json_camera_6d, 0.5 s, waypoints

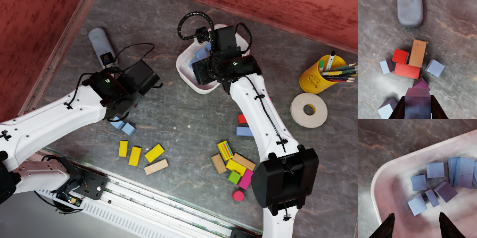R 80 -163 750, -24 -23 94, 90 -40 14, 56. L -163 -81 715, -19 -21 96, 92 -39 9, 29. Camera 786, 1 -22 -97
{"right": {"position": [0.080, -0.163, 0.750], "rotation": [-0.350, -0.887, -0.302, 0.905, -0.403, 0.137], "gripper": 0.056}, "left": {"position": [-0.163, -0.081, 0.715], "rotation": [-0.353, -0.896, -0.269, 0.917, -0.389, 0.091], "gripper": 0.029}}

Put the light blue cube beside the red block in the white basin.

{"right": {"position": [0.125, -0.124, 0.709], "rotation": [-0.231, -0.922, -0.310, 0.960, -0.268, 0.082], "gripper": 0.078}, "left": {"position": [-0.077, -0.119, 0.710], "rotation": [-0.100, -0.962, -0.255, 0.995, -0.090, -0.050], "gripper": 0.019}}
